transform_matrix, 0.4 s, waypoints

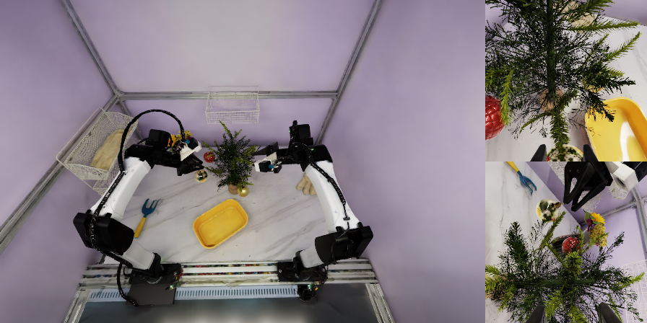R 315 -110 375, 25 88 -41, 58 21 79, 36. L 345 113 308, 22 -79 -57, -95 -30 5, 23. Camera -130 -55 899, 64 -1 -77, -2 -100 0
right matrix: -0.775 0.581 0.248 0.315 0.435 0.207 0.876 -0.110 0.458 0.787 -0.413 0.375; gripper: 0.036
left matrix: 0.209 -0.952 0.222 0.345 -0.532 -0.301 -0.792 0.113 0.821 0.048 -0.569 0.308; gripper: 0.023

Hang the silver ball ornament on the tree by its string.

left matrix: 0.234 -0.955 0.181 0.352 -0.547 -0.284 -0.788 0.102 0.804 0.086 -0.589 0.290; gripper: 0.019
